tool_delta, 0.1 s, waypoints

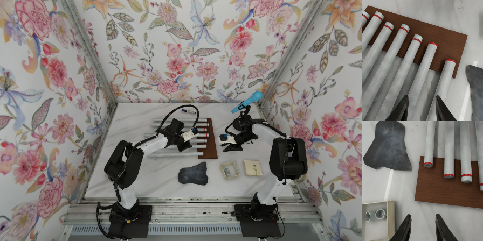R 248 796 448, -62 78 -6, -10 0 99, 32. L 46 797 478, 57 77 27, 37 5 -93, 36. Camera 887, 0 77 63, 100 0 0

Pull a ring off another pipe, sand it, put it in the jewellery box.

R508569515494545505501 L517465518475501521501
